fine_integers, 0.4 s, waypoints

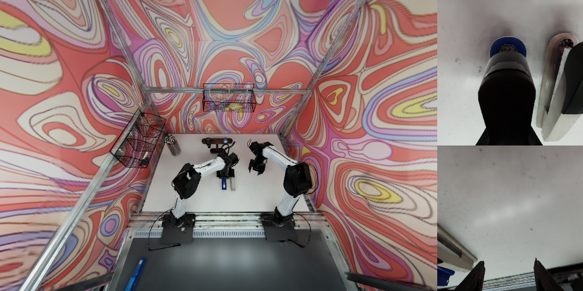R 280 -191 98, -18 6 -98, -38 -92 1, 52. L 260 21 62, 3 -3 -100, -1 -100 3, 24. Camera -108 64 896, 62 0 -78, 0 -100 0
28045,-19088,9751,-30388,6064,2901,5215,25958,2135,6237,31117,-107,459,2422

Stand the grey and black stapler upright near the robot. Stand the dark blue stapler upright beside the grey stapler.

28209,-19297,9957,-30334,6003,2513,5188,25498,2637,4254,31435,-107,-118,0
